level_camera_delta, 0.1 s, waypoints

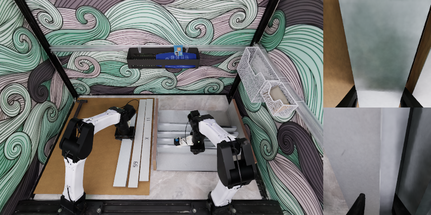R 170 822 401, 1 100 -3, 5 3 100, 38. L -211 874 494, 1 100 0, 100 -1 -2, 61. Camera 895, -1 76 65, 100 1 0

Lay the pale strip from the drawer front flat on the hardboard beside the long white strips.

R497506510505499501500 L501510502501500499484
